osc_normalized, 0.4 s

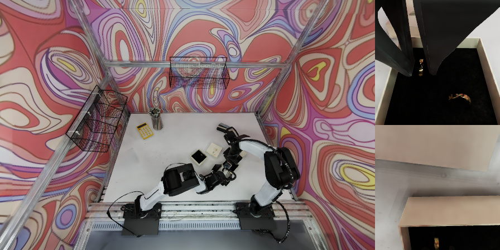R 271 -216 41, -3 0 -100, -75 -66 2, 17. L 223 -188 12, 60 -68 -42, -75 -66 0, 82. Camera -112 67 907, 63 -1 -78, -1 -100 0

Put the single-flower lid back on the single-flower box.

[0.233, -0.229, 0.090, 0.092, -0.123, -0.123, -0.38, 0.000, 0.000, 0.000, 0.000, 0.000, 0.000, -0.72]
